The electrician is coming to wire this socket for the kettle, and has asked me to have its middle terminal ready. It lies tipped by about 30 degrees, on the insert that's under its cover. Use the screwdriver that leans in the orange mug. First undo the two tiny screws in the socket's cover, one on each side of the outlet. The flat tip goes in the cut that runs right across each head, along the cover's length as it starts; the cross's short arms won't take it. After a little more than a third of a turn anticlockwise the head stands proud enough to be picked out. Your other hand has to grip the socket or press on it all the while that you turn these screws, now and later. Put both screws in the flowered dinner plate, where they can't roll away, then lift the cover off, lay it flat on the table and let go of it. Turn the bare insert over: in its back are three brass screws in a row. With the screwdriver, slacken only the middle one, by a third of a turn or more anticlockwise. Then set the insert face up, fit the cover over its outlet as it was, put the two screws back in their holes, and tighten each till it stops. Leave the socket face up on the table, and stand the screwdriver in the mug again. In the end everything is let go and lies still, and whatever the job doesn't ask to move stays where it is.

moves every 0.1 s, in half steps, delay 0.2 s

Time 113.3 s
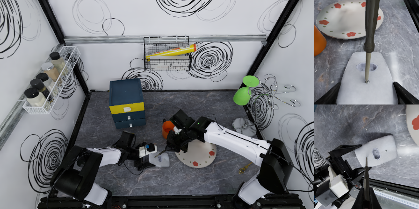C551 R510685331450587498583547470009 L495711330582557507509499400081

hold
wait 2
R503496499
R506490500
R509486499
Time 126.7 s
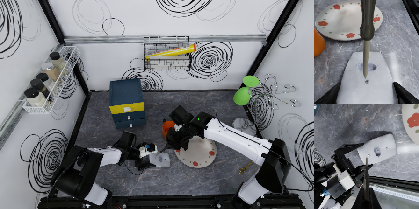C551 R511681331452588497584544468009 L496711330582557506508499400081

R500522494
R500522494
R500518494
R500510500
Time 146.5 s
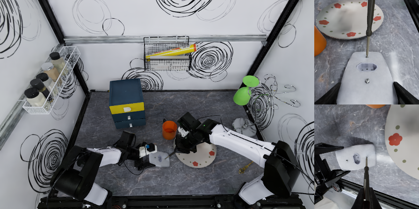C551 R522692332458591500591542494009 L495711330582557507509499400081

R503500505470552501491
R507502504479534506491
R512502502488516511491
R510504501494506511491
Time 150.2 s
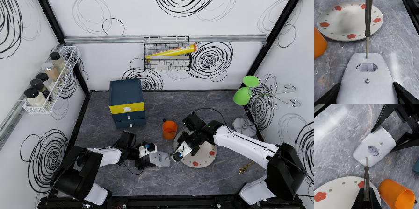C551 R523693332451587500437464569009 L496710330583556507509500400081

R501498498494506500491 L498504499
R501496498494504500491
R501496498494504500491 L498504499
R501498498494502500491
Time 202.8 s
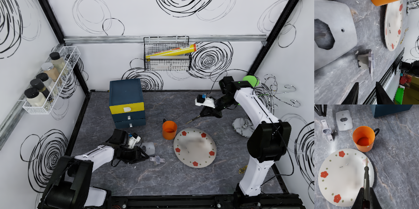C551 R556673373441581504508500600009 L486708329578562508562422498027

L517482506499494485500
L517480506504498487500
L516482503504500489500
L515482501504502489500
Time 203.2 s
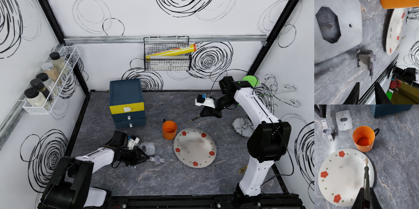C551 R556673373441581504508500600009 L486709329579560510560420511026

L515482501505502491500
L515482501505502491500
L511484499505502491500
L506486500504502493500
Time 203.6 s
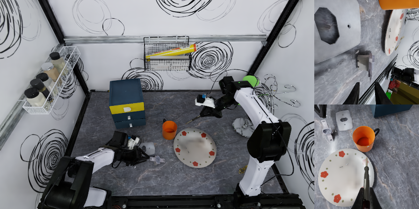C551 R556673373441581504508500600009 L487708329580559509558420511026

L504490501
L501494503
hold
hold
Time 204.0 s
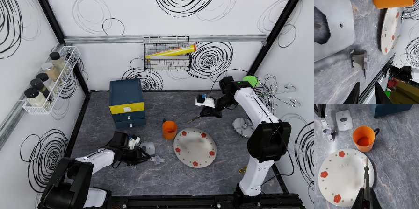C551 R556673373441581504508500600009 L488707328582557510556418509026

hold
L504508501501500498500
L509516503501500496500
L516522503501500496494
L521524501499500497494
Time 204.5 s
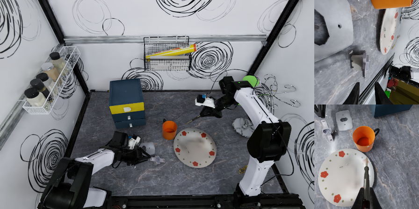C551 R556673373441581504508500600009 L489706329583555511555417508026

L520518503
L518516508
L516516510
L515520507
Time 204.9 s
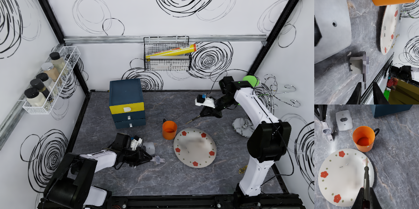C551 R556673373441581504508500600009 L491709328584554509553416507020

L513522506
L506520506
L499518508499496504500
L497516508499496504500
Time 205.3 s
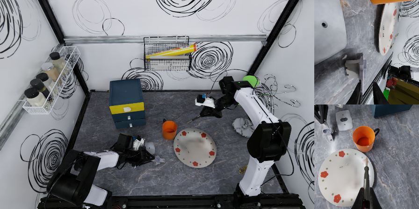C551 R556673373441581504508500600009 L495710329585553509552415507020

L496516505498496506500
L497514503498496506500
L494514504498496506500
L497512503
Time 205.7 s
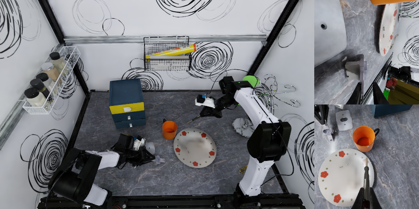C551 R556673373441581504508500600009 L495710329585552509552415507020

L497510501
L497506501
hold
hold
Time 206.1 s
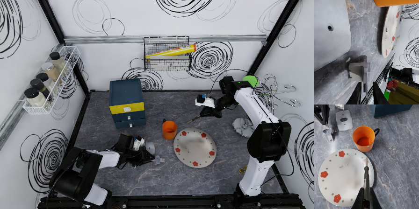C551 R556673373441581504508500600009 L494711330583554510554416509020

hold
L501500498500500500480
L501500498500500500480
L501500498501500498494
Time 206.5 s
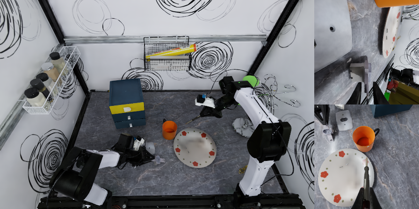C551 R556673373441581504508500600009 L494712330583555510554416509013

hold
hold
hold
hold
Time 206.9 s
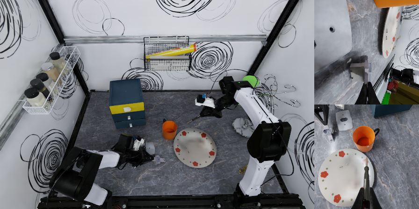C551 R556673373441581504508500600009 L494712330583554511554416508004

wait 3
R499496496494508500491 L501486498
R499492491487516500491 L501472498
R499486485477530499491 L503454499506504502497
R497480478471542499491 L508438503516508503497
R495474471467548497491 L522438510547520510497
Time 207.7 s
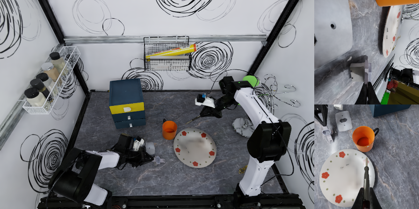C551 R556673373441581504513505599009 L494711328583555510554417510004

R496470467466552495491 L531450508575532517497
R498470468464554494491 L535464508594538523497
R500476468462556494491 L535468516606540525497
R500478468461556496491 L535468522614540525497
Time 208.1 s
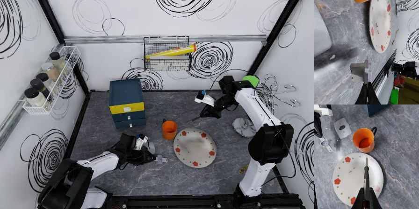C551 R555670370443582504535519592009 L498704326582556511557420482004

R500476468461558496491 L533468526618540525497
R501474466462558494491 L535466527623542524497
R501474466464556494491 L537462529625542523497
R502474469464556494491 L539460530625542525497
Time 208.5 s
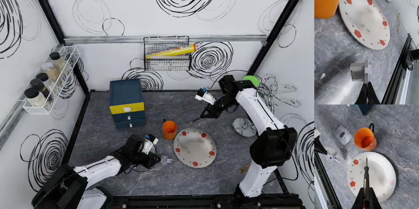C551 R554667366445583504554533577009 L504702324579559517556443440004

R501472471464556494491 L540458532626540526497
R501472471464558494491 L542460533626540527497
R501470473466560493491 L540466532625538529497
R500468468466564493491 L540474532623538535497
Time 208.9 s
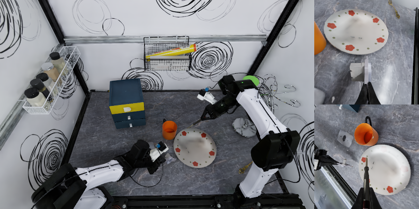C551 R554665361447585500574546549009 L510701324578556528536497407004

R499470466466566493491 L540478530623536537497
R498474461465572492491 L542476531623534537497
R499482458462578494491 L543476529623534537497
R499494451458584492491 L543474529623532537497
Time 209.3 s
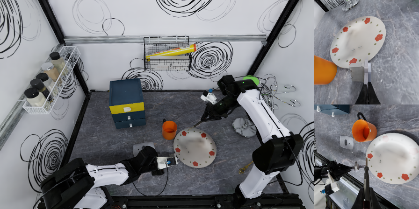C551 R553662356449586500585550517009 L516704323575554538508549413004

R500502449454590491491 L545470530623532537497
R498506449454596491491 L545468528621532534497
R498508451454602491491 L547464529621532534497
R498510449453608489491 L540458526604526524497
